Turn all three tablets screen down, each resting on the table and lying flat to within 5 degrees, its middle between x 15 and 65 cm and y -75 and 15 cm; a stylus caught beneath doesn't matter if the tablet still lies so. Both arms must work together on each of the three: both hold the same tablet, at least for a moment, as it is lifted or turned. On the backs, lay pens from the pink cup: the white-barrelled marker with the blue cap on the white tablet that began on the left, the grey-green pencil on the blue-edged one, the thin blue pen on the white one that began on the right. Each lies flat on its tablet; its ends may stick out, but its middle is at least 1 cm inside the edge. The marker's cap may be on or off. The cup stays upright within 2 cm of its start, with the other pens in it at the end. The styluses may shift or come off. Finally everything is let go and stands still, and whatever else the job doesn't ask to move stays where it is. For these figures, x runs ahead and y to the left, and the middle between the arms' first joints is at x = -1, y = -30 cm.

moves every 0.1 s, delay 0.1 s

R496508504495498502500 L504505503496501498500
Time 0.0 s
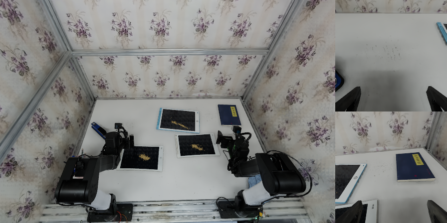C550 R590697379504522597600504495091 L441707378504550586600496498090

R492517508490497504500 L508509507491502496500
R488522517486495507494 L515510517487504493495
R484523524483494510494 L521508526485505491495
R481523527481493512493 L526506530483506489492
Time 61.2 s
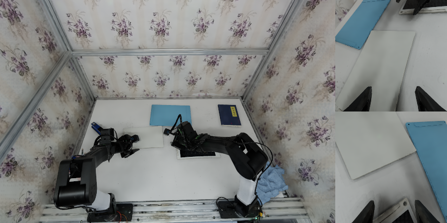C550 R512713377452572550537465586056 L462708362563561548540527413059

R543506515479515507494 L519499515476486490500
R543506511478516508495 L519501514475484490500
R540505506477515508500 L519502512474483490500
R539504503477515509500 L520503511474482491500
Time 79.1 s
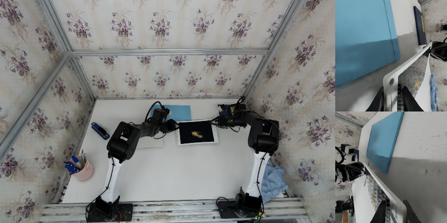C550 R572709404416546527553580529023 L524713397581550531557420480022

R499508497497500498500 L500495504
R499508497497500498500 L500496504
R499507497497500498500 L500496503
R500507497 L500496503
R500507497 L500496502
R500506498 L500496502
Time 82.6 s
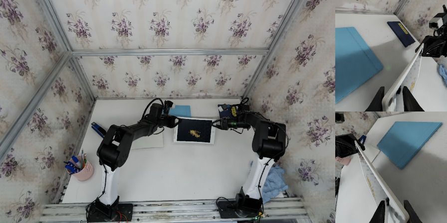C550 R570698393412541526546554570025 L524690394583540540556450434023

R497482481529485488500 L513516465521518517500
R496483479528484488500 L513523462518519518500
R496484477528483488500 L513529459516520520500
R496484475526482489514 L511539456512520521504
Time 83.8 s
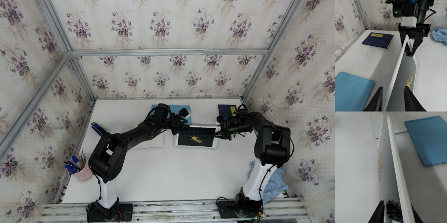C550 R567698374418556507511503599024 L532680375587541526524511403026

R511476483519485487493 L482558466495512532492
R512477486521488486487 L480556469498508533485
R514479489523492486488 L476555473500504533487
R514476488526498490491 L475549478505497529490
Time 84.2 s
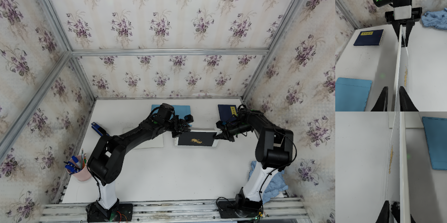C550 R568697368424565502495491599009 L534679369584550520510523403009

R513472491529502495495 L475542481509492525495
R514469497532505497500 L474538485512490522500
R514466506533506498500 L475537491514490520500
R514470518535508499496 L476546505515489520500
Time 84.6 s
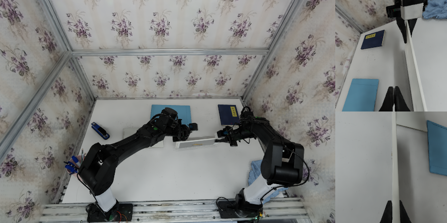C550 R569693360430569516488467594005 L534673361580550533507547412000

R513473528536509500496 L477556514516488520500
R511477534537509501496 L478565522516487521500
R511477539537510501496 L478567526516486520500
R511476542538510500496 L479564529517486518500
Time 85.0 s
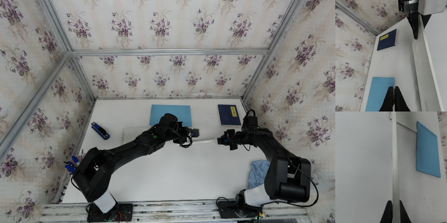C550 R569694362432565533489447584005 L534672364576543548510566426000

R512474543539510500496 L480567530517486517500
R513470537532509500496 L481570524509487517500
R512467530524507501496 L481569516501489517500
R511474526526507501496 L480578512502489517500
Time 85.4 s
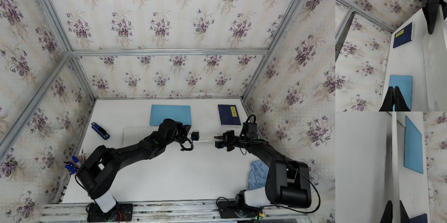C550 R570697369436557551492428569005 L533673371572528563515583446000

R508476520523505502496 L480578509498490517500
R506475516519504503496 L480584507494491518500
R508469516515504503496 L480576506490492518500
R507479517520504503496 L479582508497490517500
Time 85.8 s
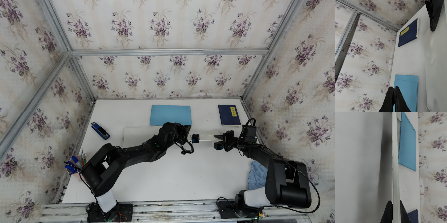C550 R570699371437552558492422562005 L534675372571523567516587453000

R506480514519504504496 L479585506495490517500
R506478513517503504496 L479588505492490518500
R507473514513503503496 L479577504490491518500
R507486509512503504496 L479578500491492518500
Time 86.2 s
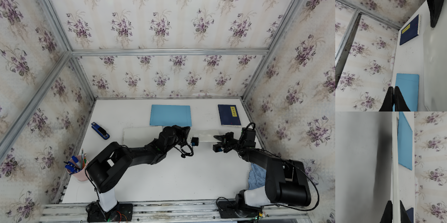C550 R571701372438547563492417555005 L534679373569518570517590459000

R506487507512502504496 L479580500489492518500
R506485507510502504496 L478584499487493519500
R507481508508502504496 L478580501486492519500
R507480508506502504496 L478576502487492518500
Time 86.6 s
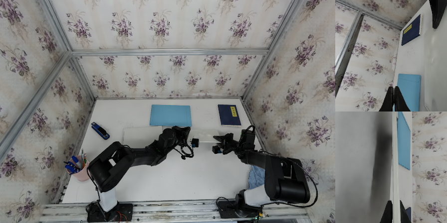C550 R570702372438544565492414551005 L534680372569516570517591462000

R507481507506502504496 L478576502486492518500
R507480507506502504496 L478577502486493519500
R506481507506502503496 L480571501486494518500
R503495501508501503496 L484566495490496516500
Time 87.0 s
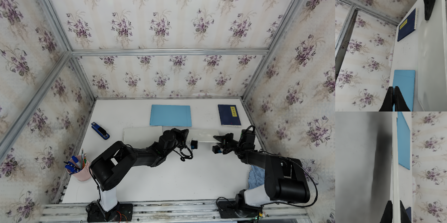C550 R571702372439543566494414551005 L531691372565526571511590457000

R500506497509500503496 L488553493494497512500
R498513495503500503514 L491541494494499510514
R497512499497499503508 L495527498494500507512
R496502503498500502521 L498516499494500505525
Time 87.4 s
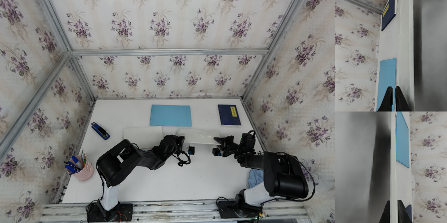C550 R571705371439540568497412548015 L527703371560535572504588453012

R495498505499500501513 L501511498495500504516
R494499504501500501525 L506509496497500502525
R491501501503500500517 L510508495498499501516
R489507497503500499521 L514511492498499500520
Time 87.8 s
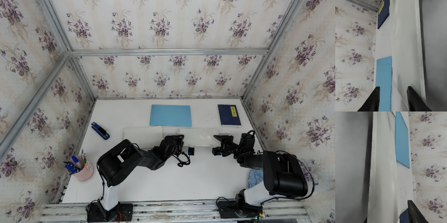C550 R570705371438539568498412548039 L527706370558538571502587451039

R488513491502500499512 L515511490499500498513
R492517489500500499511 L512511490499500497511
R496518488500500499505 L507511491499499497505
R500518488499501499500 L502514489
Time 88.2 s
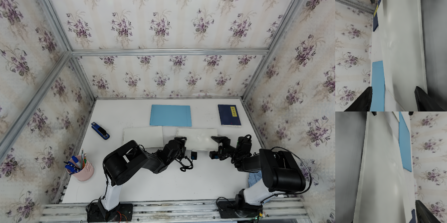C550 R567709368437538568498412548059 L531710366559539571501587451058

R500518486497501499500 L499517486497499500500
R500516482494501499500 L498517483493499501500
R501515479491501499500 L498518480490499502500
R501513474488500499500 L497519474486500502500
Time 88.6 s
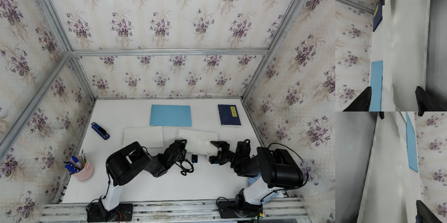C550 R566714362437541566498414551060 L531712363558538572504587451059

R501515468484500499500 L496521467483501504500
R500516462480500499500 L495523462480501506500
R500517460478500499500 L493524462479501507500
R500517466481499499500 L491525469481501508500
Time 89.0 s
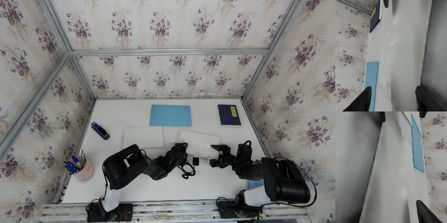C550 R566714354437548561498420561060 L532712356559543568505582443059

R501500478488500499500 L493509474485502506500
R503482488495500498500 L499485481489502501500
R503480494498500497500 L502477486493502498500
R503488497498500498500 L503483491495502498500
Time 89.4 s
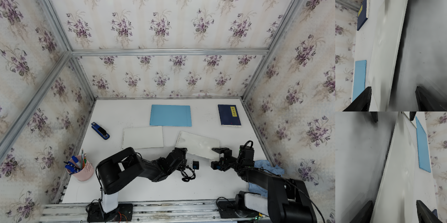C550 R566708351438550560498422563060 L531711350558552563502576436059

R502504495494499498500 L502495494495501500500
R501509494494499498500 L502500496496501501500
R502505497496499498500 L503498497496501500500
R502502499 L504495497497501499500
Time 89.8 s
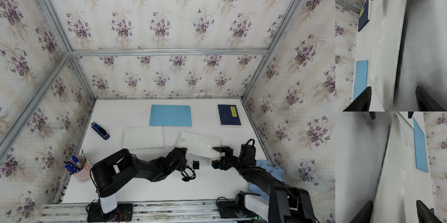C550 R566709349437552558498425566060 L530712349557554562501575434059

R502501501 L504494498
L503494499
L503494499
L502496500
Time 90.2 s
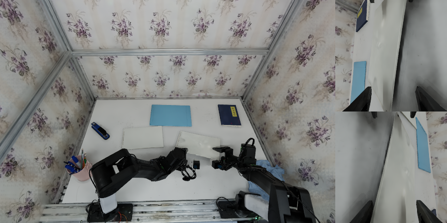C550 R567710349438554557497426567060 L531711348558555560501573432059

L501498500
hold
hold
R500503501499501501500
R500507501497500501500
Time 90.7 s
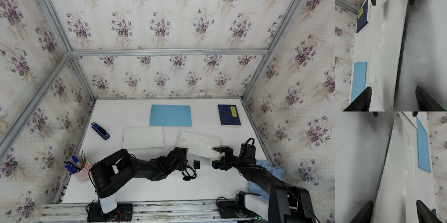C550 R567710349438554557496426567060 L531710348558555560501573432059

R499512500492500503500
R499515499488500504500
R499513496484500505500
R499511492481499506500
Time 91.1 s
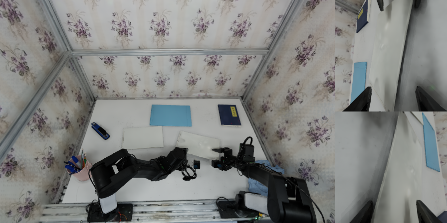C550 R567715350437559550498434575060 L531710348558555560501573432059

R501508488480498507500
R501507483479497507500
R502506477481496507500
R502505472483496507500
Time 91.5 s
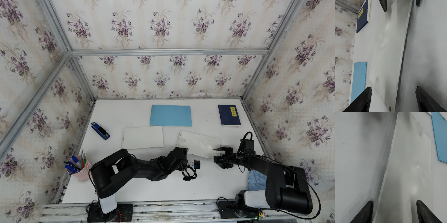C550 R570716350436565541501448585060 L531710348558555560501573432059

R502504470486496507500
R500503470488496506500
R498501473491496506500
R496500477493497506500
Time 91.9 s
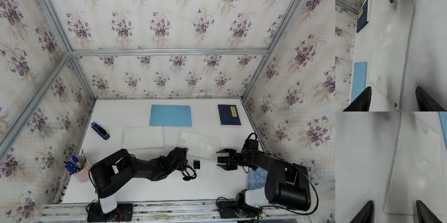C550 R574717345435567535501455589060 L531710348558555560501573432059

R499495483495499505500
R503490487497501504500
R501490490498501504500
R497492491498499504500
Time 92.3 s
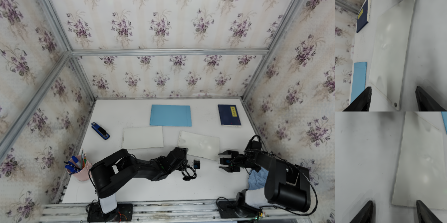C550 R577715343435568535503457590060 L531710348558555560501573432059

R493496490497498504500
R493497491497498504500
R493498492498499504500
R493498492498499504500
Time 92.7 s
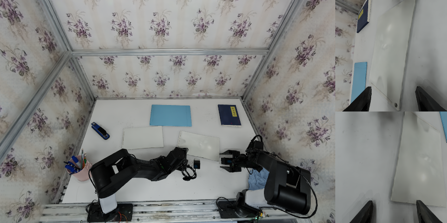C550 R577715342434568533502457590060 L531710348559554560501573432059

R494498493498500504500
R495499494499500503500
R497500496
R498501496
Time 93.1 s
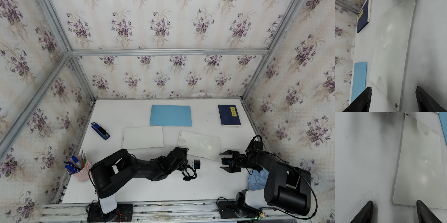C550 R575714341433566533503458591060 L531710348559554560501574432059

R499502497
R499502498
hold
hold
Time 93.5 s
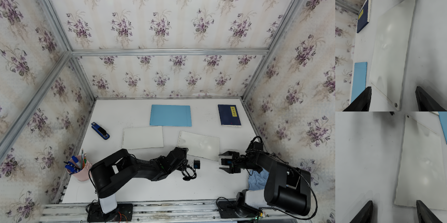C550 R575714340432566532503459591060 L531710348559554560501574432059

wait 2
R497497499498501504500 L491503508499498504500
R492493497497502509500 L482505516498496508500
R490490496495503513500 L473504525498494511496
R488489494493504515500 L465503532497492512500
R488489493491504516500 L462503532496491512500
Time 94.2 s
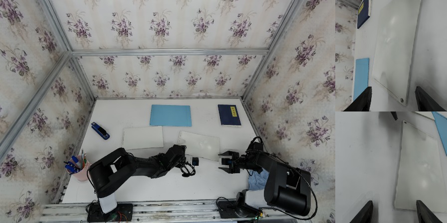C550 R573712340427561533507460591060 L526709355552557563501574433056

R490492494492504513500 L472506520496494510500
R491491494492504514500 L471506518495494510500
R491491494491505515500 L468505518495494511500
R490489494490505517500 L461501525495492511500
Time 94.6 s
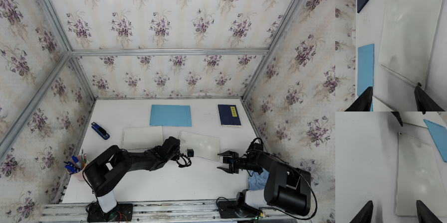C550 R571709339422553533515464592060 L518708363543562566501573431056

R491492494490504514500 L467500520496493509500
R492491494490504515500 L466501517495493509493
R492490495490505515500 L464502515494493509493
R492488495489505517500 L458500519494492510500
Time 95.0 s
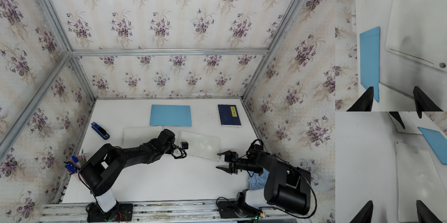C550 R569706338418546533521471593060 L510706370535564568502572431052

R493490495491504514500 L464499515495493508500
R494489496490504515500 L464499512494494508500
R494488496490505515500 L461500510493494508500
R494487496489505517500 L455498513493492509500
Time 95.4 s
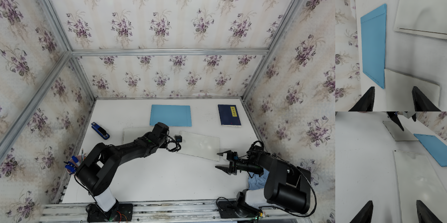C550 R567703337414538534527478594060 L499703376526568569504571429050

R495489497491505514500 L463499509494494507500
R496489498491505515500 L464498505493494507493
R496488498490505515500 L461499503492494507493
R497486499490505516500 L454497505492492508500
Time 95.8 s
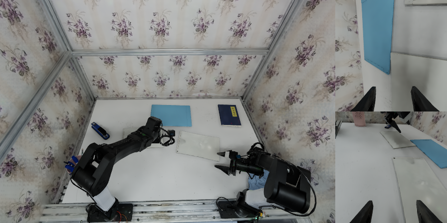C550 R566699337411528536534488593060 L486700381516571568506568427043

R497489499490504514500 L461498503493494507500
R497490499491504513500 L462498500492494506500
R498491499491504513500 L460498497491494506500
R499490499491504513500 L453496498491492507500
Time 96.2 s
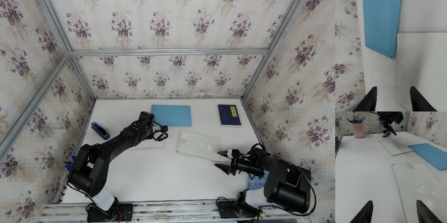C550 R565696337410520538538497592060 L474696384507574567509566426043

R500491500493504511500 L461496497492494505500
R500494500493503509500 L463497493491494505492
R500496500493502507500 L461497490490494505492
R500497500495502506500 L455496489489493506500
